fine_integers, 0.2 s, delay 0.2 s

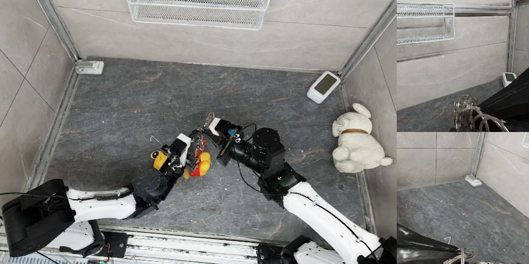R 287 -16 269, 50 85 -18, 87 -48 14, 1. L 284 16 256, 88 -46 14, -45 -89 -8, 4. Camera -47 -12 924, 46 2 -89, 8 -100 1
28670,-1649,26904,-17135,-11505,-15439,106,28390,1580,25560,18097,-5241,21266,436

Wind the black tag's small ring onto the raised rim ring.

29475,-1829,26943,-17389,-8656,-12860,0,28390,1580,25560,18097,-5241,21266,0
